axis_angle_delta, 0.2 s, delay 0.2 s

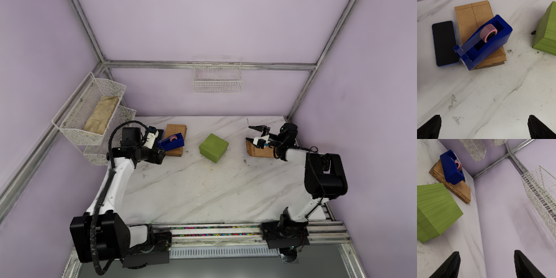R 421 -202 206, 52 85 -11, 50 -19 85, 60. L 345 271 198, 56 -22 -79, -37 -93 0, 92. Camera -115 77 875, 61 -8 -79, -9 -100 3

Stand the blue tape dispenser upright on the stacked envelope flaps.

right position: 0.0 0.0 0.0; rotation: -0.22 -0.94 0.26 0.1; gripper: 6.0
left position: 0.1 1.0 0.5; rotation: -0.18 -0.19 0.96 6.5; gripper: 9.2
